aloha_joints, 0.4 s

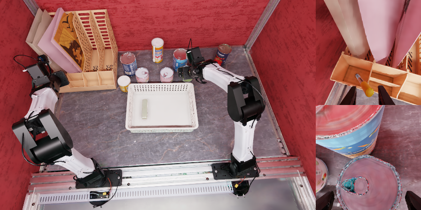R joints 18 123 93 -28 7 9, 510 -159 59, 53 4 -84, 10 -99 1, 91. L joints 25 99 70 -8 8 3, 458 493 160, 77 21 -61, 30 -95 5, 29. Camera -81 43 853, 46 -2 -89, -6 -100 -1
[0.442, 1.729, 1.226, -0.148, 0.147, 0.050, 0.32, 0.308, 2.143, 1.615, -0.480, 0.116, 0.155, 0.99]

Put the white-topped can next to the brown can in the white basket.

[0.311, 1.659, 1.282, -0.320, 0.068, -0.046, 0.76, 0.297, 2.193, 1.636, -0.430, 0.100, 0.144, 0.99]
